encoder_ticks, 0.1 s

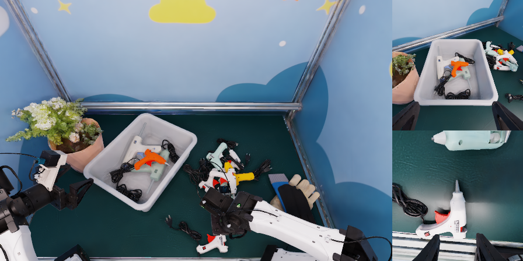R joints 56 65 46 -63 7 51, 123 -157 97, 17 5 -98, 6 -100 -4, 47. L joints 38 43 67 -75 57 46, 188 275 324, 79 -45 -42, -50 -87 0, 90. Camera -136 -52 895, 65 -1 -76, 0 -100 1
2690,2782,2572,1331,2123,2631,47,2478,2541,2809,1200,2693,2569,90

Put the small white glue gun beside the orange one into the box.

2690,2779,2575,1322,2138,2634,47,2478,2541,2809,1200,2693,2569,92
